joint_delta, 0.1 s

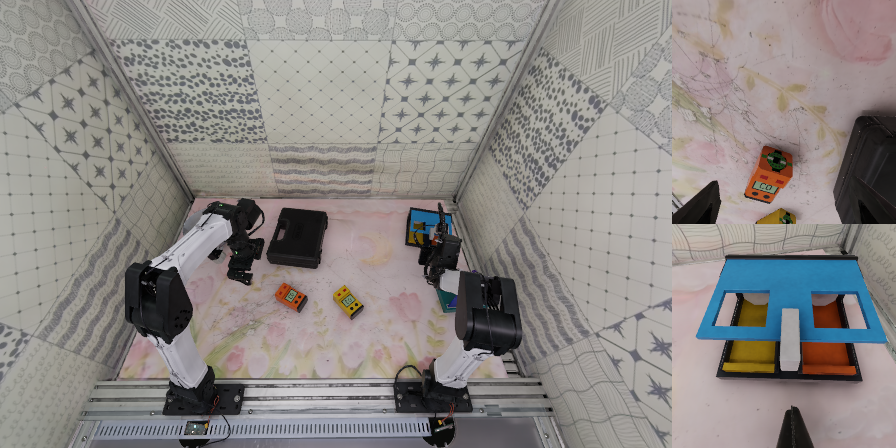R joints -10 98 43 20 0 1, 436 -387 65, 79 -16 -59, -20 -98 -1, 0. L joints -15 106 92 -78 2 -98, 324 210 126, -5 -5 -100, 99 -12 -5, 92. Camera -106 -40 878, 63 -1 -78, -1 -100 1

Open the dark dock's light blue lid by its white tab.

R503506500539517507500 L516479486508501513501
